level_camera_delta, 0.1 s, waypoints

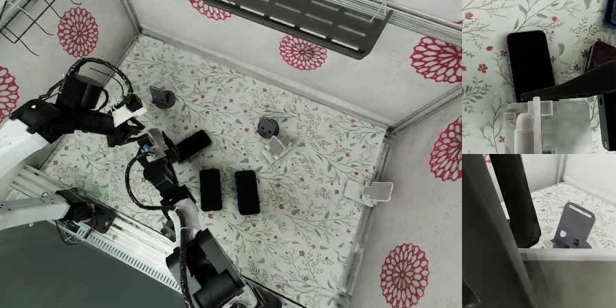R -244 702 271, -40 22 89, 91 -5 42, 65. L -267 649 275, 63 77 11, 37 -16 -92, 31. Camera 853, 0 95 30, 100 0 0

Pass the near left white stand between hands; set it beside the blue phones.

R503499502501502500485 L480480494498501501501
